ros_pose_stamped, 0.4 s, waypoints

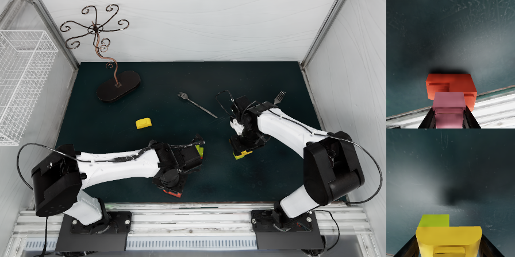R 243 -198 74, 1 1 -100, 34 -94 0, 63. L 112 66 62, -1 1 -100, -34 -94 0, 31. Camera -115 -15 861, 50 1 -87, -1 -100 -1
right_pose: {position: {x: 0.2426, y: -0.1983, z: 0.0740}, orientation: {x: -0.985, y: -0.173, z: -0.006, w: 0.003}}
right_gripper: {position: 0.0630}
left_pose: {position: {x: 0.1117, y: 0.0660, z: 0.0617}, orientation: {x: -0.985, y: 0.174, z: 0.004, w: 0.003}}
left_gripper: {position: 0.0306}

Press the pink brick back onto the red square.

right_pose: {position: {x: 0.2560, y: -0.2070, z: 0.0989}, orientation: {x: -0.983, y: -0.184, z: 0.006, w: 0.000}}
right_gripper: {position: 0.0228}
left_gripper: {position: 0.0000}
